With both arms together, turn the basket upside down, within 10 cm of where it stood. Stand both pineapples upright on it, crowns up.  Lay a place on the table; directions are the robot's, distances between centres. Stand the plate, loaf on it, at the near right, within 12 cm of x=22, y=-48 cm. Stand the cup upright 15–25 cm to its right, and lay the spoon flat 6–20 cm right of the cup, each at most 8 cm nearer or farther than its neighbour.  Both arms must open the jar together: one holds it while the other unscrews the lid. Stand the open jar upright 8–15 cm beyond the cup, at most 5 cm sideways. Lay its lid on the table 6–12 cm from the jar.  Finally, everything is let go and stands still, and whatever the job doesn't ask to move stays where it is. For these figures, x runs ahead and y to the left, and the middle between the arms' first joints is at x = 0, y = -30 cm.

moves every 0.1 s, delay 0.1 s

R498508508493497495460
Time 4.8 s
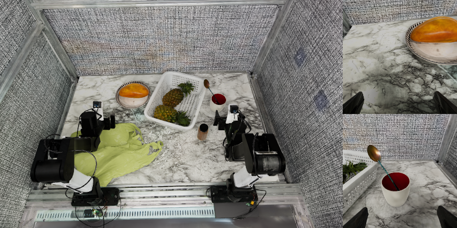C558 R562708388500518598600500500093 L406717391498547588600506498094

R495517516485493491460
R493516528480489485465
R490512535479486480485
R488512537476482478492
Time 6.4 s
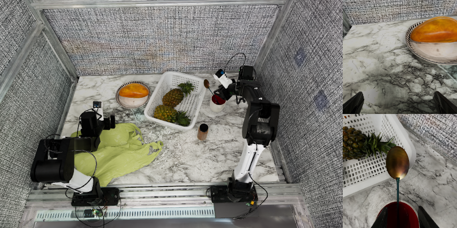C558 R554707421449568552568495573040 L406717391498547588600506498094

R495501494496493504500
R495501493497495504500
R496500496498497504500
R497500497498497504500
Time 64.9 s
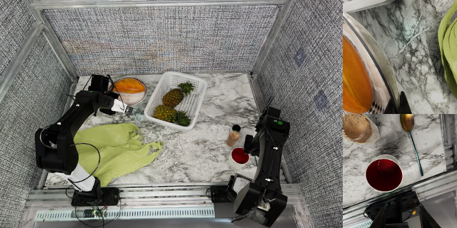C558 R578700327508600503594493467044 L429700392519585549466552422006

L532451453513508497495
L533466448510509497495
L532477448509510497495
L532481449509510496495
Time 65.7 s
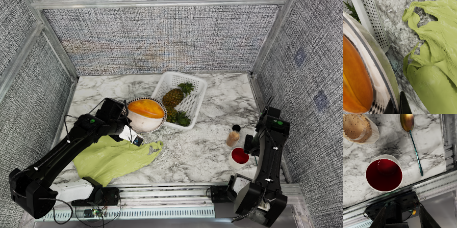C558 R578700327508600503594493467044 L449694353530586542445551434006

L535492457508510491495
L535494458508510491495
L537495459507510490495
L539495460507509488495
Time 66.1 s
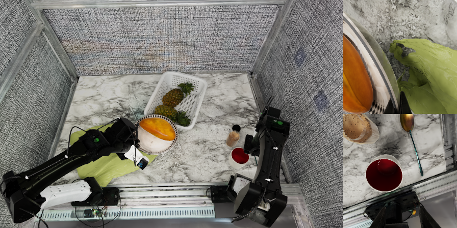C558 R578700327508600503594493467044 L459700334536587534433549444006

L542495460506509486495
L546495460505509484495
L551493461504508483495
L556493461503508482495
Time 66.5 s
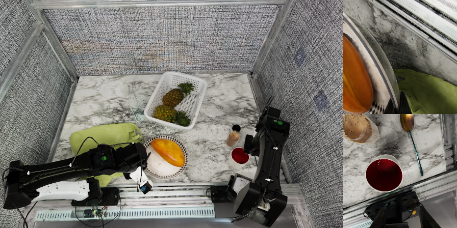C558 R578700327508600503594493467044 L467707315539589524422546456006

L561496461501509481495
L563499460500510481495
L568501464499512480495
L574502467498514480495
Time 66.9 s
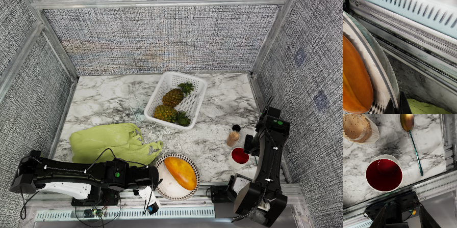C558 R578700327508600503594493467044 L478715299542590514416545468006

L573498497499512479495
L569493523501511479495
L561481548504508478495
L555473565508504478495
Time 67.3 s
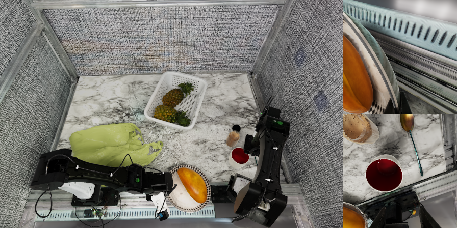C558 R578700327508600503594493467044 L489727297543590505413542475006

L552468565509504478495
L548471560509505480495
L546475552509507480495
L545478548510507480495
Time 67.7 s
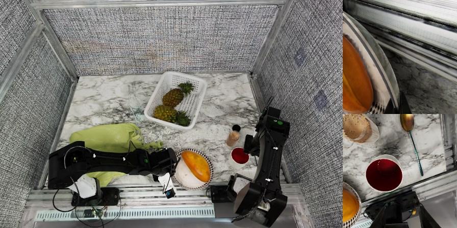C558 R578700327508600503594493467044 L495729317546588509416547474006

L540485537509506481495
L535491529508505483495
L528496518507504486495
L522500511505503489495
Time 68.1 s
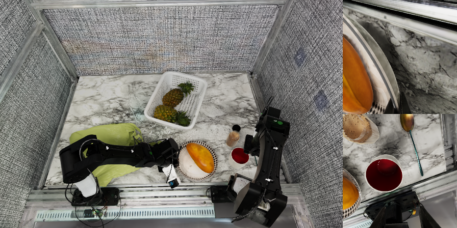C558 R578700327508600503594493467044 L501732327552584512418554478005

L515502506503503491495
L509504503502502494495
L505502501501502495495
L503500500500501497495
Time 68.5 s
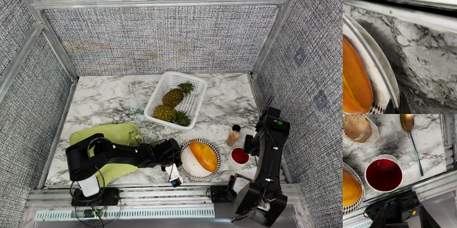C558 R578700327508600503594493467044 L505734329557581514421558481005

L502500500500501497495
hold
hold
hold
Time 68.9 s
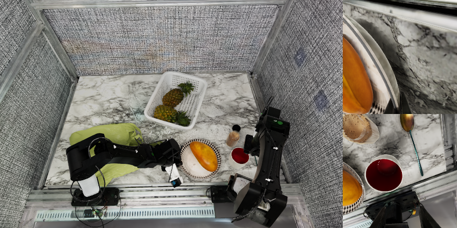C558 R578700327508600503594493467044 L505735329557581514421559482005

hold
hold
hold
L501499500
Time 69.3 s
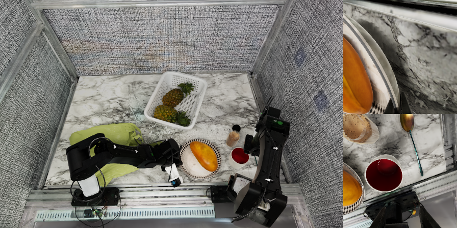C558 R578700327508600503594493467044 L505735329558580514422560482005

L501499499
hold
L501499499500500500523
L501499499500501500523
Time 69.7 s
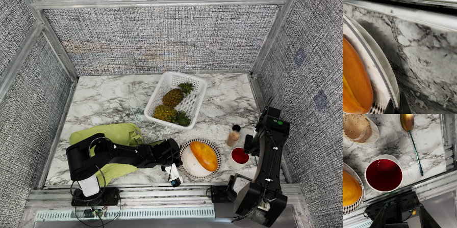C558 R578700327508600503594493467044 L505735329559580513422561482008

L500500500500500500517
L497502500
L495503501500499503500
L495503501500499503500
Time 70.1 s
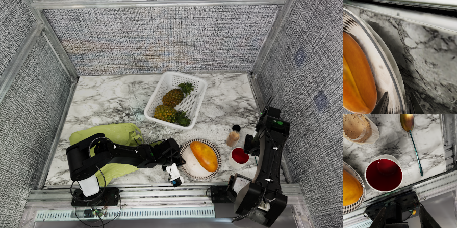C558 R578700327508600503594493467044 L507734329561578512424563483027

L495503501500499503500
L496503501
L497502501
L498501502
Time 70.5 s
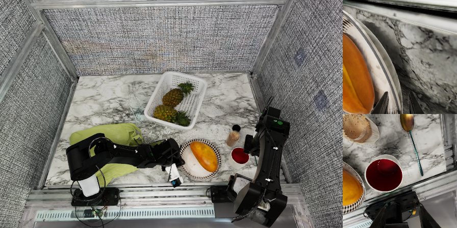C558 R578700327508600503594493467044 L506734329560579512423561482027

L500500501
hold
hold
hold
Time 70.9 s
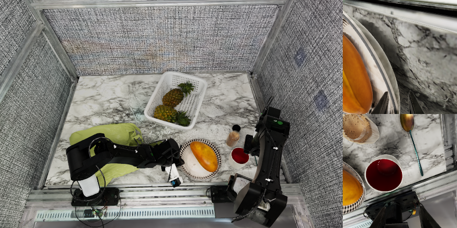C558 R578700327508600503594493467044 L505735329559580513422560482027

L501498500
hold
L501499500
hold
L501498500
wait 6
R491499514502500501540 L492493497499500501500
R481498528504501502540 L482486494499500503500
R469497544506502503532 L473474492499500503500
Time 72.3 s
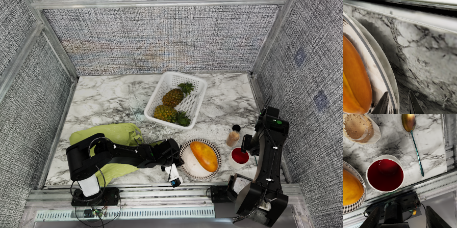C558 R577700328508600503595494468072 L504734329558580513422560482027

R463496554509506504511 L466467491
R457495563510510505506 L465468491498500503500
R453493568511512506500 L465474491498501505500
R451493571511513507500 L473481491497501505500
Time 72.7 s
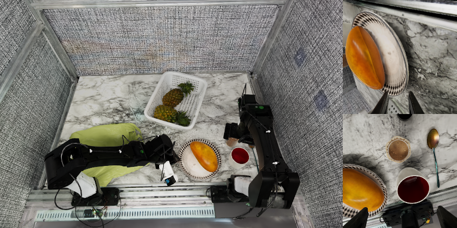C558 R564699344505600507596497472092 L498720328561578515424562482027

R450494571511513508500 L481483493498501504500
R450494570510512508500 L490488496498501501500
R449494571510511508500 L496492498
R449495571509511508500 L497497499
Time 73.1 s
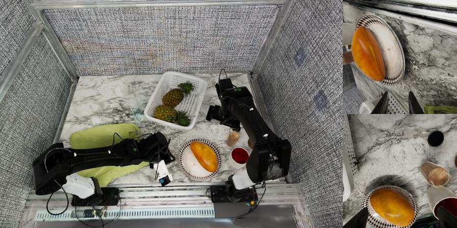C558 R547698366500599515594505466092 L494715326559580514422560482027

R449498570509511508500 L498498499
R450501570508511509500 L499497500
R450503570508512510500 L500497500
R451507570507513512500 L500497500
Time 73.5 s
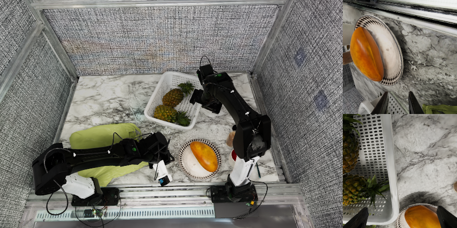C558 R529698388494597523590515460092 L493715326558580513422559482027

R452512570507514513500 L500497500
R458520564505517515500 L500497500
R463526558504518516500 L500497500
R472528548502518516500
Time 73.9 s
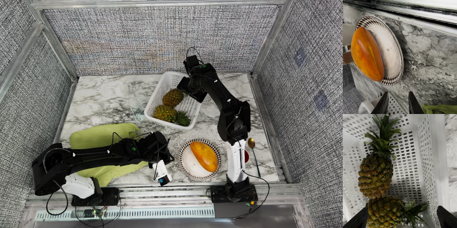C558 R515702409486594530582528450092 L493715326559580512422560482027

R477526542502517515500
R482520533501515512500
R487516527501513510500
R492509519501509507500
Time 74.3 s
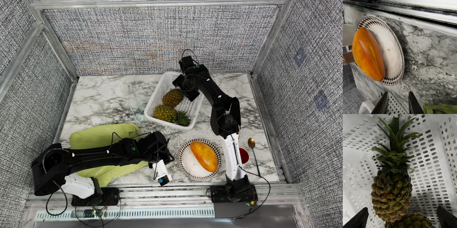C558 R508711420480593532569536438092 L493714326559580512422560482027

R496506512501505504500
R498503508501503503500
R499503507502502502500
R499504507
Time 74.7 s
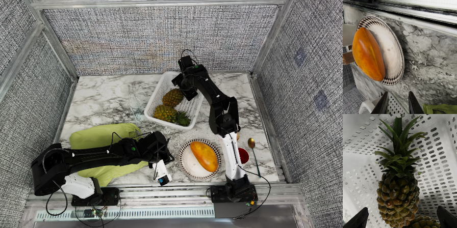C558 R506712422478592533565539435092 L493714326559580512422560482027

R500504506
R500505504
R501506502
R501506500
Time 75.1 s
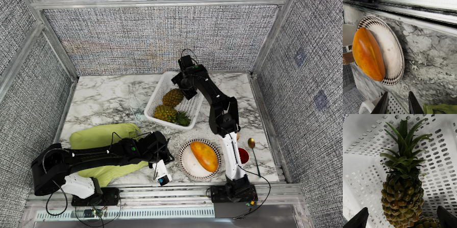C558 R506711424477591535564541435092 L493714326559580512422560482027

R501507499
R500506498
R500504498
hold
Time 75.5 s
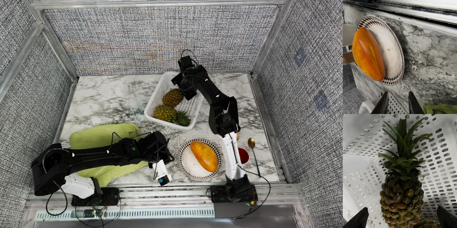C558 R506713424477591535564541435092 L493714326559580512422560482027

hold
hold
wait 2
R496507506502497499500
R491515511504495498500
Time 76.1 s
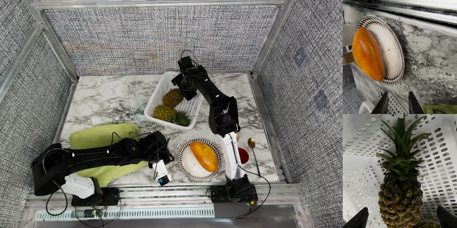C558 R506713424477591534564541435092 L493714326559580512422560482027

R488525513503495498500
R488531513502495498500
R488528510502496498500
R489521510503497499500
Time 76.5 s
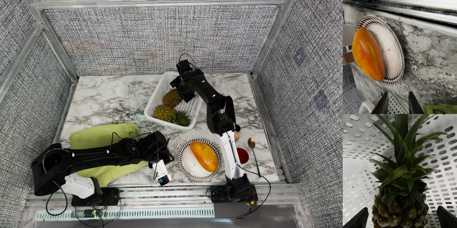C558 R504722426478591534565540436092 L493714326559580512422560482027

R491512508503497499500
R493511506502498498500
R495507504
R497502504
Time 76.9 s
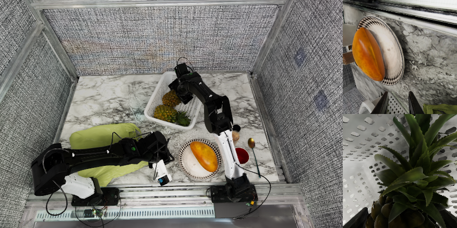C558 R502728428477591534566540437093 L493714326559580512422560482027

R498497503
R498495503
R498495503
R498495503
R499495503
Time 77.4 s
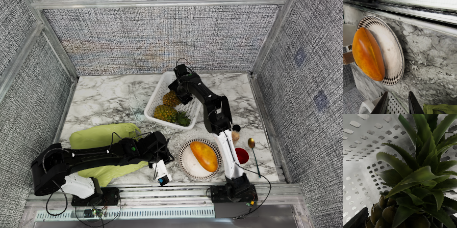C558 R501729428477591534566540437093 L493714326559580512422560482027

R499496503
R500497502
hold
hold
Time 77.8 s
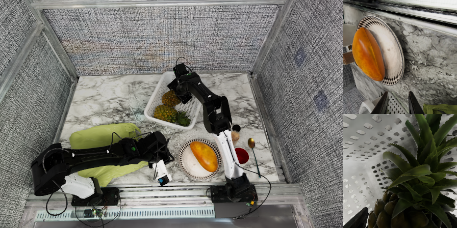C558 R501727429478591536568541438093 L493714326559580512422560482027

hold
R501502499
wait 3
R500501499499500500471
R500501499499500500471
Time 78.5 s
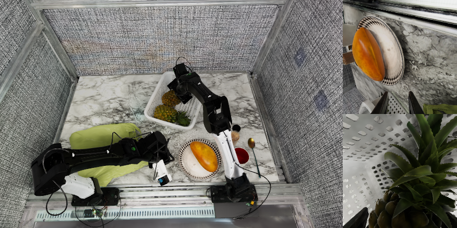C558 R501728429478591536568540439090 L493714326559580512422560482027

R500500500499500501477
R500500499500500501479
R500500499500500501479
R500501499500500501479
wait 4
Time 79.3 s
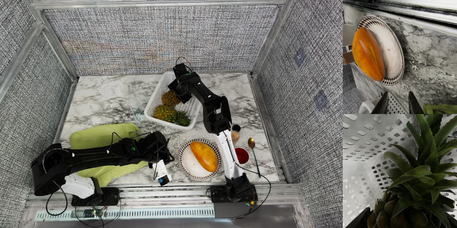C558 R501728429478591535568540438086 L493714326559580512422560482027

R498492497
R497484494
R495473492501500501490
R494464490
R492454488503500502490
R491444488504500503490
R490433492508501504490
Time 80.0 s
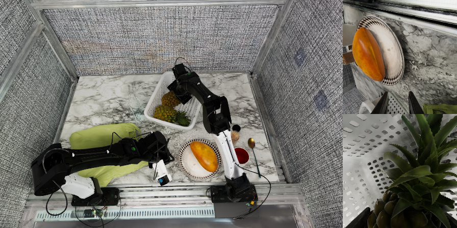C558 R500727426479592532569537438086 L493714326559580512422560482027

R489426493509501505490
R487416497513501506490
R486411500516501507490
R500406507522503507490
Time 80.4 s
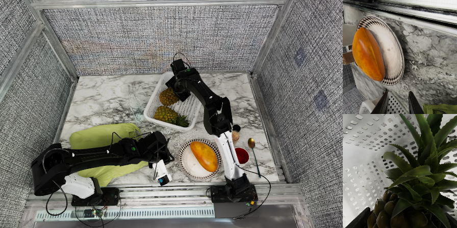C558 R497715424477591536569541440086 L493714326559580512422560482027

R514403514528505506490
R540408522534507501490
R557415529538509497490
R575423537540511492490
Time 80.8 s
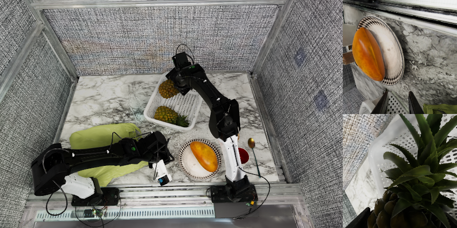C558 R500697424475582551567553448086 L493714326559580512422560482027

R581427541542511490490
R581430541542511487490
R579429538543510484490
R579431537543510481490
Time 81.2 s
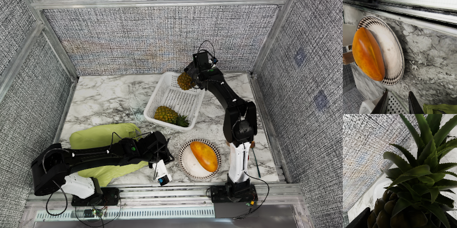C558 R526690433491567573568558456086 L493714326559580512422560482027

R581434536542510478490
R582443534540511474490
R582449532539512472490
R579462529536513468490
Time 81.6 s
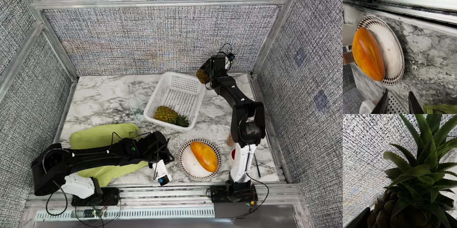C558 R551687443510546588577553464086 L493714326559580512422560482027

R576477529532514466490
R572497526526515464490
R569507523522515464490
R563504518520514466490
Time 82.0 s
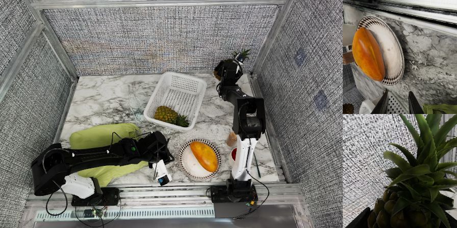C558 R575694452530522593587533464086 L493714326559580512422560482027

R557497515520513468490
R548483514520511472490
R541471515521509475490
R532465512519507479490
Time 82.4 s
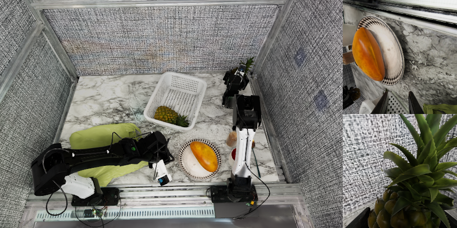C558 R592712457543509590589508456086 L493714326559580512422560482027

R526466509517506483490
R517466504514504488490
R509466501513503493490
R505466500512502495490
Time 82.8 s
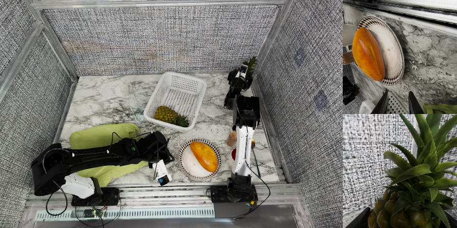C558 R599713460547498588588498453086 L493714326559580512422560482027

R504465500512501497490
R504468501512501498490
R504469501511501498490
R504472500510501498490
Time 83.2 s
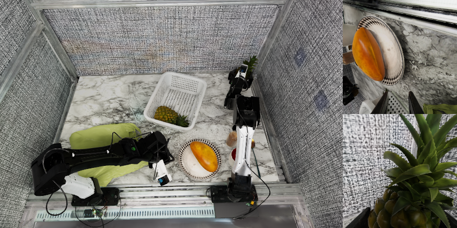C558 R599710460547494588588498453086 L493714326559580512422560482027

R503481499507501499490
R503490498504501500490
R502495499
R501498500
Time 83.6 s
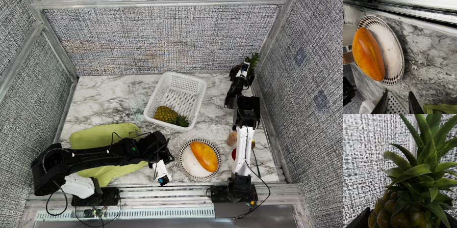C558 R600705460548487587588500452086 L493714326559580512422560482027

hold
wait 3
R499508500
R499515500499500500490
R499522500
